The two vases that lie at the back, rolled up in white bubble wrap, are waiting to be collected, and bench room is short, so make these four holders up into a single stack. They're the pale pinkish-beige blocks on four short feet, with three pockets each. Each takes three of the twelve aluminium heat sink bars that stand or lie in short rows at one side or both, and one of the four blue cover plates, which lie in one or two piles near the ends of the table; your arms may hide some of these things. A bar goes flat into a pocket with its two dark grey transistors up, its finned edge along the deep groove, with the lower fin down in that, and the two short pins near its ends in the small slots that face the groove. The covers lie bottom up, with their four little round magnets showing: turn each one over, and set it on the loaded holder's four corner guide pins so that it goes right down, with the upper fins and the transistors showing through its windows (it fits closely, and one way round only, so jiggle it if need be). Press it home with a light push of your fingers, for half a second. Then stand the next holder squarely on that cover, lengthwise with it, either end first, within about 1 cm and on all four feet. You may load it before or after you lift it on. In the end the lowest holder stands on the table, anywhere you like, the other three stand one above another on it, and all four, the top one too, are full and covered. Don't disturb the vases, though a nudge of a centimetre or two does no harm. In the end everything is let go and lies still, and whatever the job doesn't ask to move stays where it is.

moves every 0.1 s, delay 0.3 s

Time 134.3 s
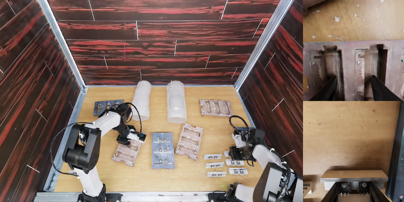C551 R614718333499596529600501500044 L474714350524597491468499405050

R500503498
R500503498
R500503498
R501503498
R501503498
R501503498
R501503498
R501503498
R501503498
R501503498
R501503498
R501503498
R498494492496501502490 L500500499499500500460
R495485486493501503490 L500500499499500500460
R494471488493498503490 L499500498499500500467
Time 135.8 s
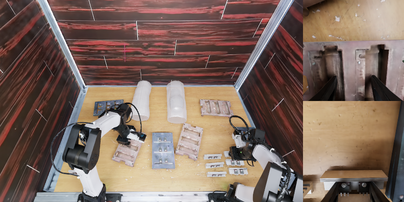C551 R614719333499596529600501500044 L474714350524597491468500405050

R494458493496495501490 L500500499499500500472
R496453505502484499490 L500500499499500500472
R495455510504474499490 L499500499499500500472
R491470512503464500490 L497487492496500501490
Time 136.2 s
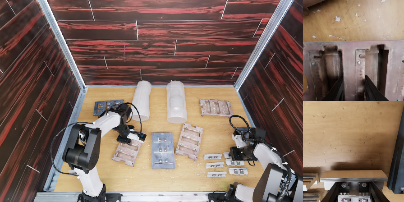C551 R613715331497597524600503501044 L474714350524597492469500405029

R489482513502458500490 L495473485492499502490
R487493512500455501490 L500453487493495502490
R487496512500453501490 L506436493496490501490
R487496514501453501490 L531429501502484499490
